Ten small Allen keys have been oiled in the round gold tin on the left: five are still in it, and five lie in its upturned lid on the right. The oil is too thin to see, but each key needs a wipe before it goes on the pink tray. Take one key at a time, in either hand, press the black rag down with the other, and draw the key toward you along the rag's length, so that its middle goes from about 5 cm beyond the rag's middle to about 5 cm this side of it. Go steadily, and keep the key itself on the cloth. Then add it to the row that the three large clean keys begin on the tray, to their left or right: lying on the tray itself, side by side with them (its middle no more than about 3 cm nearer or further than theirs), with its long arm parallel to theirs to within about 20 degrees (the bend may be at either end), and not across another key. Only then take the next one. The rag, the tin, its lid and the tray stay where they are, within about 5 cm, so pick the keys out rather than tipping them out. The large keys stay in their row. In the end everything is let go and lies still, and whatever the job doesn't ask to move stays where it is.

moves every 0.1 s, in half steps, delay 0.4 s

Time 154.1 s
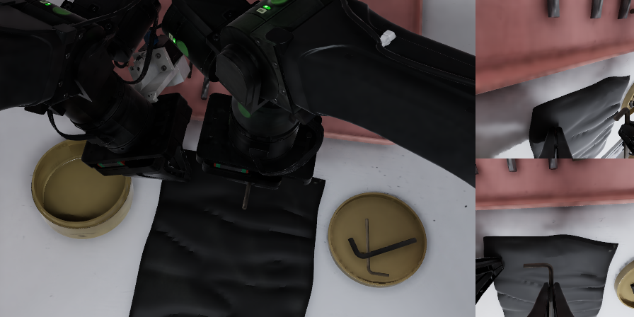C564 R504667329492599507598509484003 L490674327554584492583446489000

R495526472494498503498 L492508497
R494520460 L494508497
R491516447 L494508497
R489514433494500503498 L492508499499498506500
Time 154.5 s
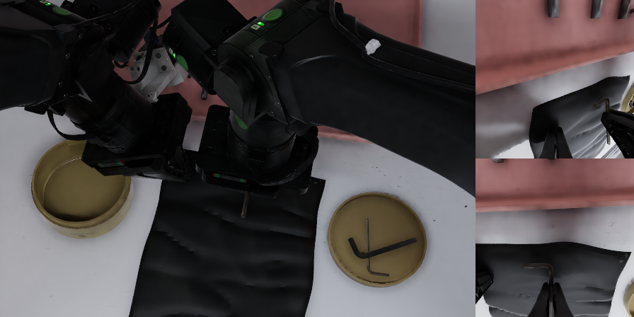C564 R504673329493600506598508483003 L490674327554584492583446489000

R490514421490498501498 L492508497
R492516416488498501498 L492508497
R494516416486500499498 L492508497
R496516416486500499498 L492508497
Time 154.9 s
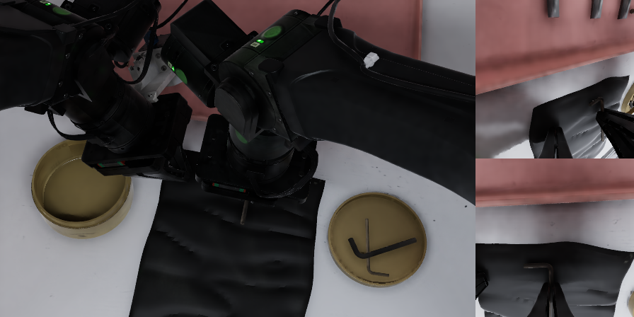C564 R504674327492599509598509483003 L490674327554584492583446489000

R498516416486500499498 L494508499
R500516416486500499498 L492508499
R500516416484500500498 L492508497
R500516416484502498498 L492508499
